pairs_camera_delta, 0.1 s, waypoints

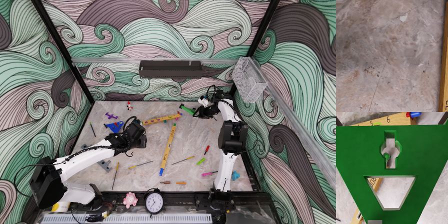R 187 27 954, -64 33 70, 77 21 61, 38. L -148 162 833, 20 9 98, 98 -2 -20, 46. Camera 896, 1 -65 -76

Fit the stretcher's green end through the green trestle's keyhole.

R: position x=-29 y=-19 z=-40 rotation rx=-4.7 ry=-0.3 rz=+5.4 grip=-38 | L: position x=-2 y=-14 z=-5 rotation rx=+2.3 ry=-0.1 rz=-0.7
